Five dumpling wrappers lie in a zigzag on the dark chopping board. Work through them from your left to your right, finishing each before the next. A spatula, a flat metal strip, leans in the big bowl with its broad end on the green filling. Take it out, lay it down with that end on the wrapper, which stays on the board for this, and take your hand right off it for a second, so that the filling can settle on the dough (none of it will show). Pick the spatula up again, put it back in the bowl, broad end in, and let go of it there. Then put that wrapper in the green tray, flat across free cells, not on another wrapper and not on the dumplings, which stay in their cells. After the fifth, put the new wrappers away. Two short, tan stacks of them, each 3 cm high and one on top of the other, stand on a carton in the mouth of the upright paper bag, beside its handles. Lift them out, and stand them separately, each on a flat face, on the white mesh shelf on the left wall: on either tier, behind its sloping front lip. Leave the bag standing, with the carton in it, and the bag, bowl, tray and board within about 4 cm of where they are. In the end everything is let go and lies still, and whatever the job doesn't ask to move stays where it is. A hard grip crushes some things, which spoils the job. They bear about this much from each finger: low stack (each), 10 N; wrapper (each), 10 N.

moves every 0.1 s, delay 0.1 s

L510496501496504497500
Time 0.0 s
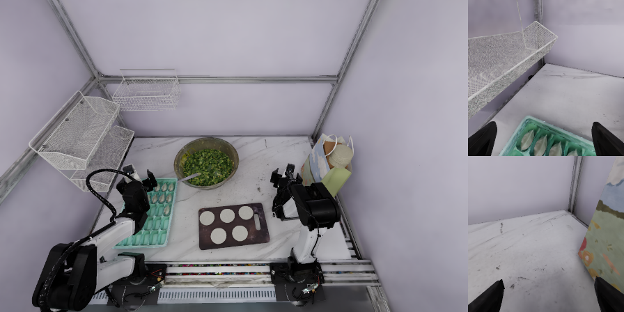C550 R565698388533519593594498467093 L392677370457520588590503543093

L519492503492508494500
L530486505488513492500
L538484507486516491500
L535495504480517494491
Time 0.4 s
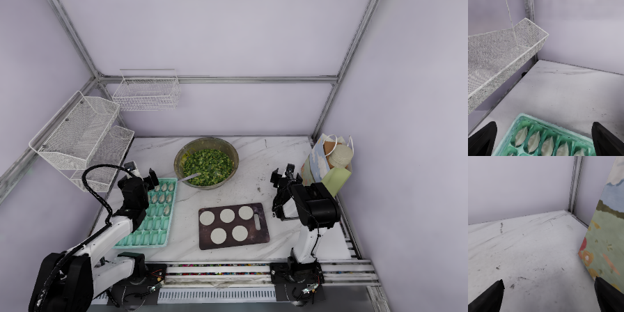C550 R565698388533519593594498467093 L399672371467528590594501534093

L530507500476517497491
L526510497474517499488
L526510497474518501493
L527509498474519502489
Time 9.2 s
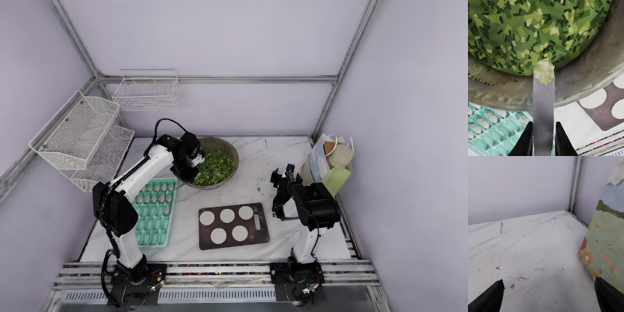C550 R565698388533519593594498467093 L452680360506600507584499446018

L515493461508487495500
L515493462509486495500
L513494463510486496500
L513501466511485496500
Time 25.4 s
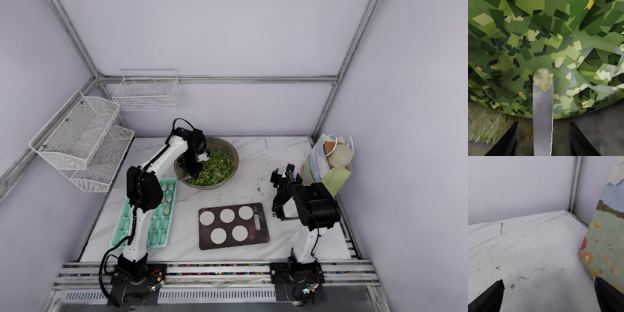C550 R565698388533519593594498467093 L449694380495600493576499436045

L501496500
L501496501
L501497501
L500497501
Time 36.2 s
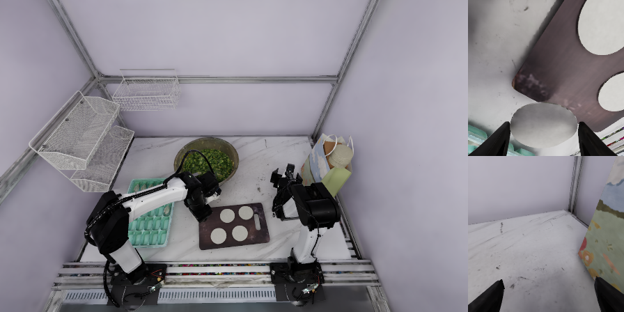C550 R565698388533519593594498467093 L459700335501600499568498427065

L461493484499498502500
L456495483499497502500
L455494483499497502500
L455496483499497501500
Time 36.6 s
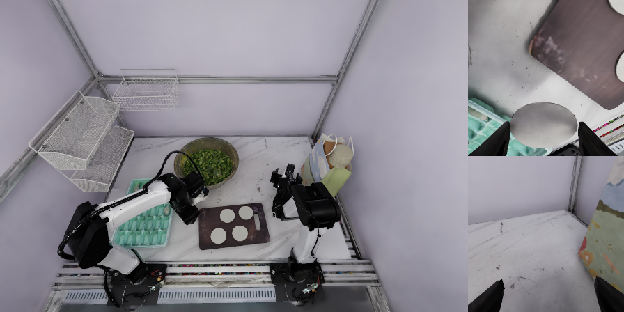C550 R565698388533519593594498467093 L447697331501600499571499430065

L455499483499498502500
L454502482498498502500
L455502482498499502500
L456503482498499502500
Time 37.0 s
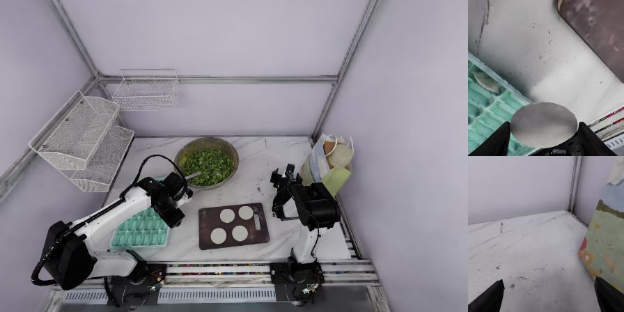C550 R565698388533519593594498467093 L432696327501600500576499435065

L456505482498500502500
L457507482498500501500
L461507483
L465508484497502501500
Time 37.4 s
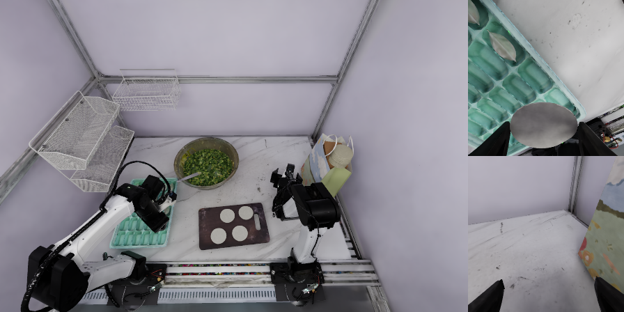C550 R565698388533519593594498467093 L418697323501600500580499440065

L471508486497504501500
L475509486497504501500
L484507490498505500500
L487506492498504500500
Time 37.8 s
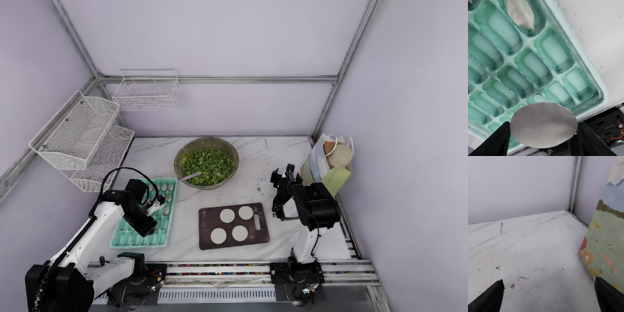C550 R565698388533519593594498467093 L409698320500600500580499440065

L489506493498504500500
L489507492498503500500
L491507493
L492506494
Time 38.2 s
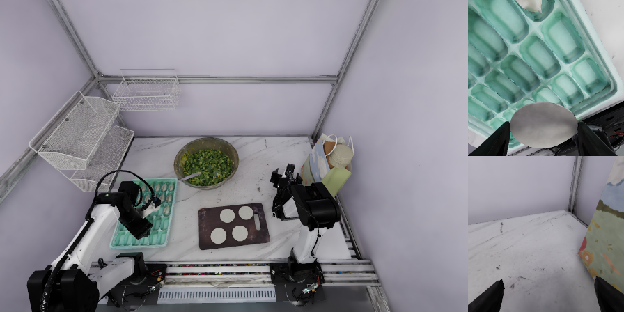C550 R565698388533519593594498467093 L405699318500600499579499439065

L493506495
L493506495499501500500
L493506495
L495505496
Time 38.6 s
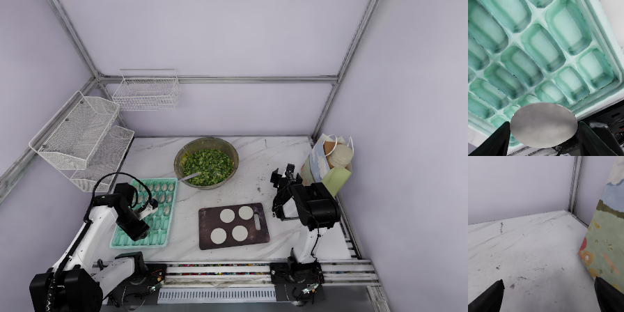C550 R565698388533519593594498467093 L402700317500600498579499439065

L498504498
L500503499
L500503499
L500503499
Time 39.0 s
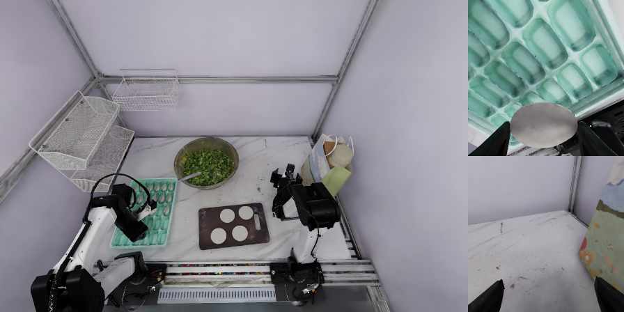C550 R565698388533519593594498467093 L402701317500600498579499439065

L500503499
L500503499
L500503499
hold
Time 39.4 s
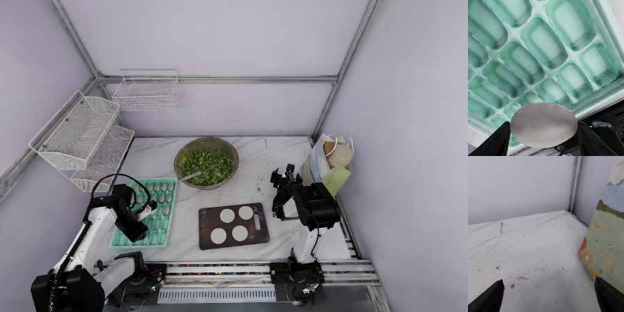C550 R565698388533519593594498467093 L402701316500600498579499438065

hold
hold
hold
L499509499
L497515499
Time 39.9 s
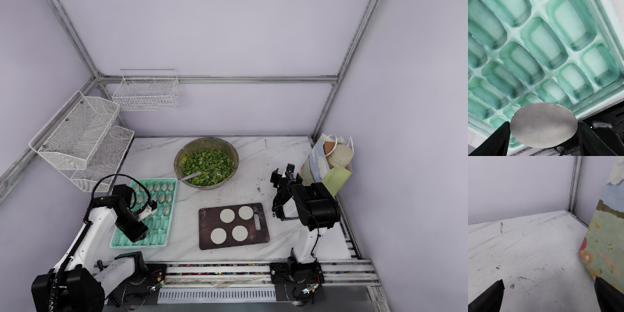C550 R565698388533519593594498467093 L402702316500600498579498438065

L497516500
L497513503
L498511505
L498511504
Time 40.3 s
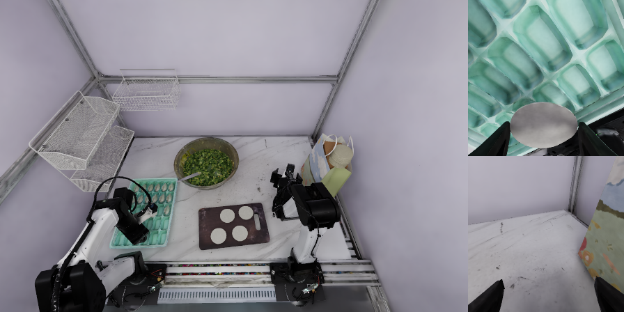C550 R565698388533519593594498467093 L401707316501600497579497439065

L499510503
L499508503
L499508503
L499508503
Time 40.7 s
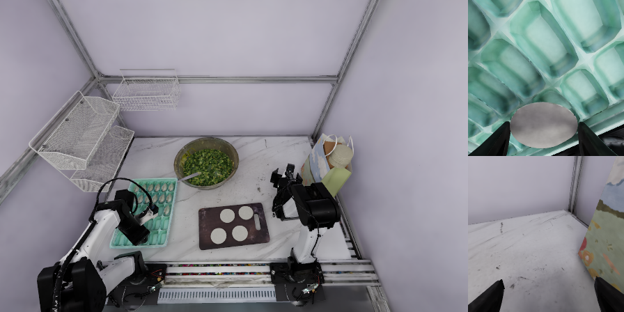C550 R565698388533519593594498467093 L401710316501600497579498439065

L499508502
L500505502
L500502502
L500500502
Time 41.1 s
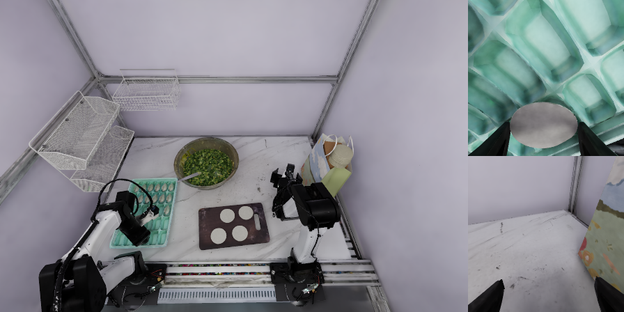C550 R565698388533519593594498467093 L401712316501600497579498439065

hold
L500500501500500500507
L500500500499500500507
L500500500499500500505
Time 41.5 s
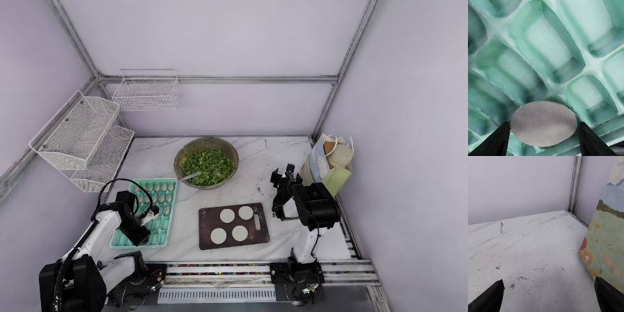C550 R565698388533519593594498467093 L401712316501600497579498439070

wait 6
L500499502
hold
L499499502
L499499502
L499499502
hold
hold
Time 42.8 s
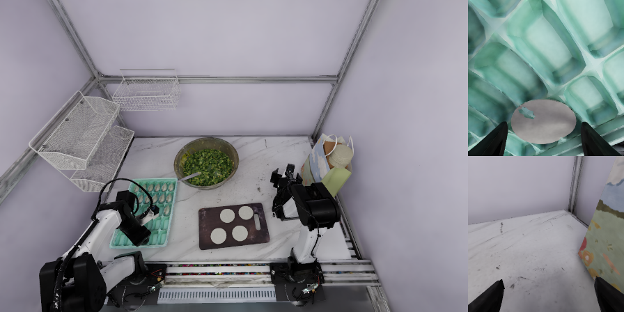C550 R565698388533519593594498467093 L401712316501600497579497439070

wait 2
L500490500
L500479500
L505465506
L510458508
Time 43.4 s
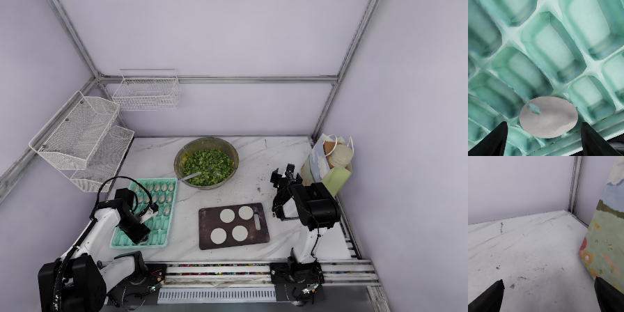C550 R565698388533519593594498467093 L400707319500600500579500439070

L520455515498500499495
L526456520496499499495
L530458524496498499500
L531459528496497499500
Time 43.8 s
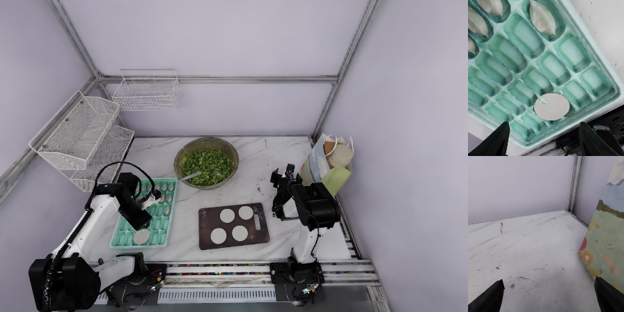C550 R565698388533519593594498467093 L408691329500600502576501435067

L532462530496496499495
L533465532496496499495
L530474529496496499495
L527481525497496499495
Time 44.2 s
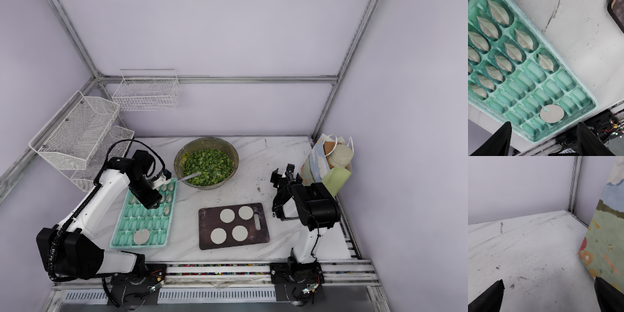C550 R565698388533519593594498467093 L419678344501600503576501435061

L525486522497497499495
L516492511497498499500
L518495514498498498495
L520497518498498498495
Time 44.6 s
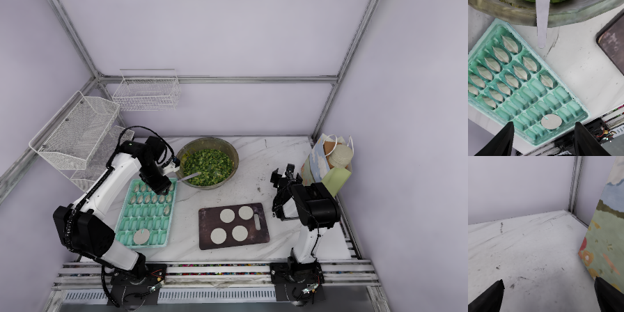C550 R565698388533519593594498467093 L425675351501600502577500436055

L528497528499499497495
L521500520499499498495
L520504518499499498495
L521506520500499497495
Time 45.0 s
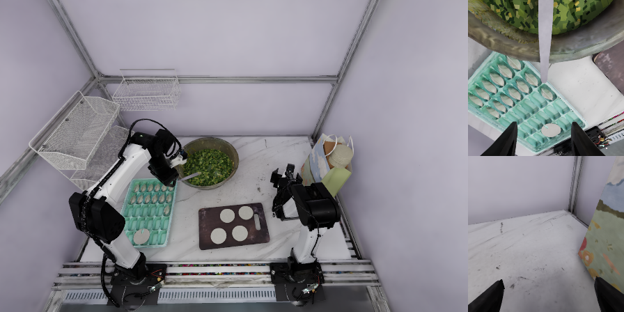C550 R565698388533519593594498467093 L432674359502600502577500436048

L527507529501500497495
L528512530500500498495
L525514527
L521514522498500499500
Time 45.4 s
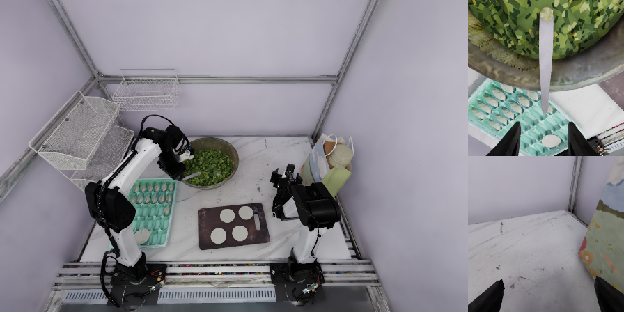C550 R565698388533519593594498467093 L439677369503600503576500435043

L514509514
L512508510
L510508505498499500500
L510508505
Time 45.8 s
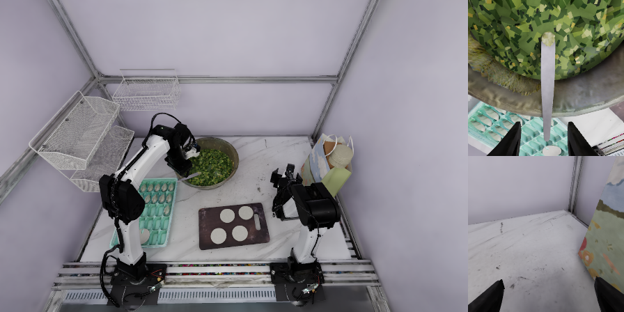C550 R565698388533519593594498467093 L443680374503600503577499436043

L509509505
L507509504497500501500
L505506502
L505505502
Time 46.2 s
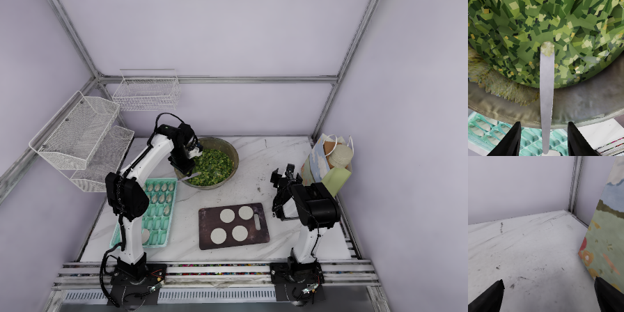C550 R565698388533519593594498467093 L445682377503600502577499436043

L505506500
L505507501
L505507501
L504506500
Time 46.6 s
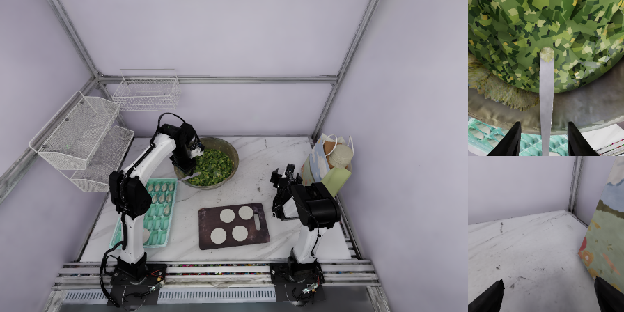C550 R565698388533519593594498467093 L446683378502600501577499436043

L503503499
L502502498
L502502498
L502502498
L502502499
L501502499
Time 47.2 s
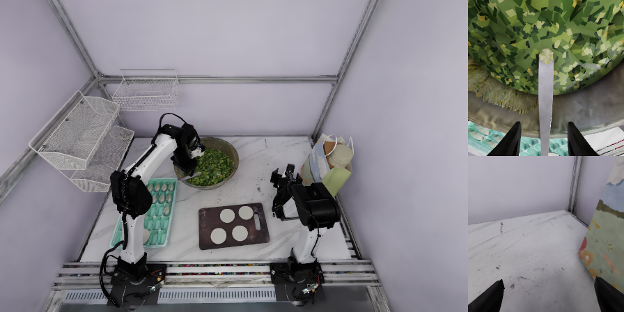C550 R565698388533519593594498467093 L446684378502600501577499436043

L501502499
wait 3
L501509501497501502495
L501515503495501504495
L501516503495501504495
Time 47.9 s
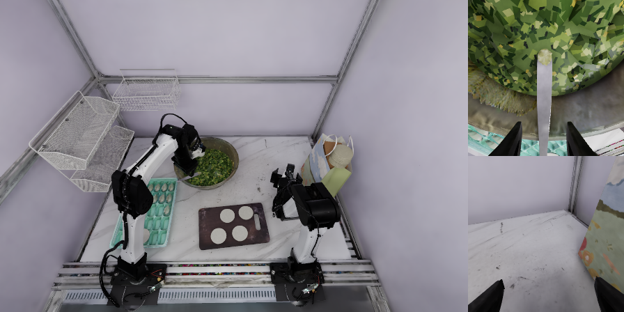C550 R565698388533519593594498467093 L447686378501600498577498436038

L501514501496501503500
L499509499498501502500
L498506500
L498508500
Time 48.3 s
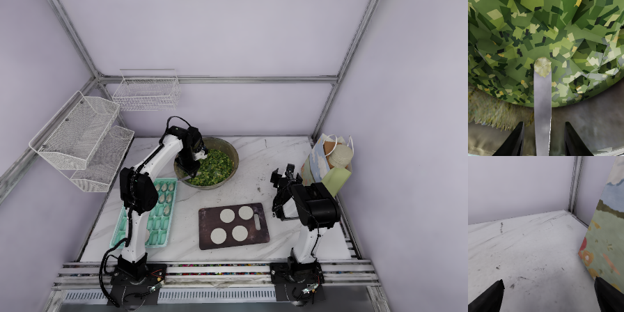C550 R565698388533519593594498467093 L448690379500600495576497435036

L498510500499501502500
L498511500
L498511500
L498511500
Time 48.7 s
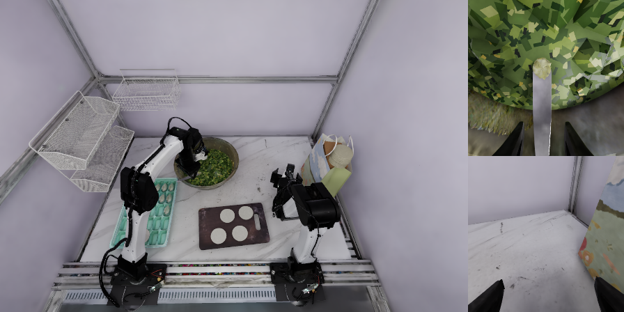C550 R565698388533519593594498467093 L448692379500600494576497435036

L498508500
L498505501
L498504500500501502495
L497504499500500502495
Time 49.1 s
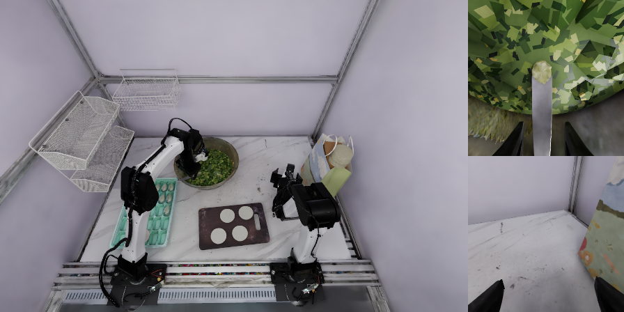C550 R565698388533519593594498467093 L448693379500600494576497435034

L497504499500500502495
L497504499500500502495
L497502499500500501495
L498500500500500501495
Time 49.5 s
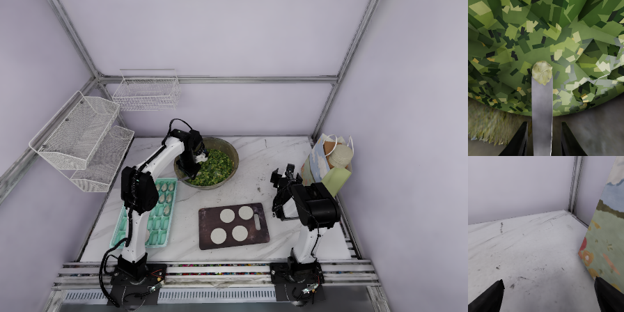C550 R565698388533519593594498467093 L448695378498600494576497435027

L499499500500500500495
L499498500500500500495
L500498500501500500495
L500498500501500500495
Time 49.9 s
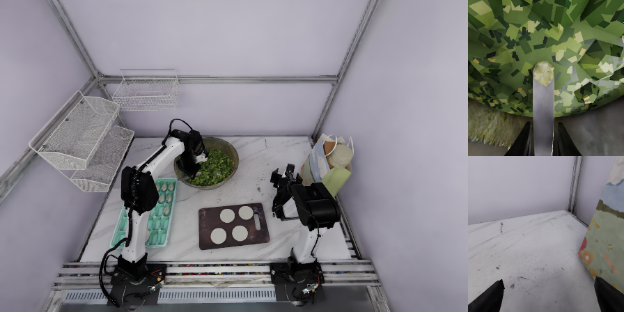C550 R565698388533519593594498467093 L448695379498600494576498435021

L500498500500500500495
L500498500500500500495
L500498500500500500495
L500498500500500500495
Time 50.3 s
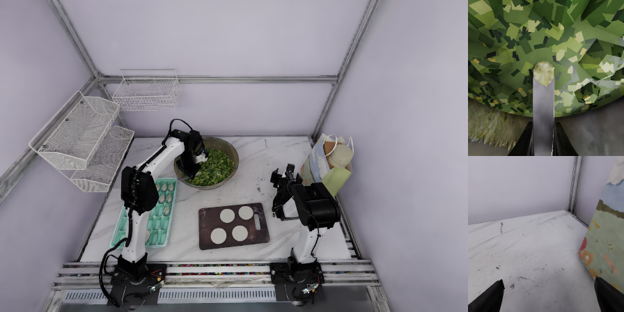C550 R565698388533519593594498467093 L448695379498600494576498435018

L500498500500500500507
hold
hold
hold
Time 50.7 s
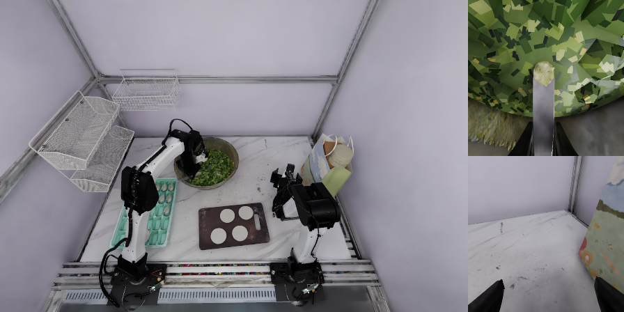C550 R565698388533519593594498467093 L448695379498600494576498435018

hold
hold
hold
hold
